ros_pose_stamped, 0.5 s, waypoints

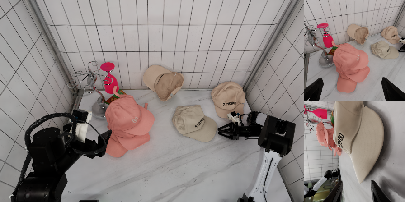R 399 -319 38, 18 93 -31, 9 -33 -94, 45. L 215 246 384, 86 -35 -38, -38 -93 0, 91. Camera -96 61 903, 64 0 -77, -1 -100 0
right_pose: {position: {x: 0.3990, y: -0.3193, z: 0.0380}, orientation: {x: -0.809, y: 0.015, z: -0.103, w: 0.578}}
right_gripper: {position: 0.0448}
left_pose: {position: {x: 0.2149, y: 0.2461, z: 0.3837}, orientation: {x: 0.815, y: -0.161, z: 0.546, w: 0.106}}
left_gripper: {position: 0.0913}

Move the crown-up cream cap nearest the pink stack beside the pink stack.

right_pose: {position: {x: 0.3872, y: -0.3161, z: 0.0348}, orientation: {x: -0.798, y: 0.042, z: -0.068, w: 0.598}}
right_gripper: {position: 0.0456}
left_pose: {position: {x: 0.2150, y: 0.2462, z: 0.3838}, orientation: {x: 0.815, y: -0.161, z: 0.546, w: 0.105}}
left_gripper: {position: 0.0911}
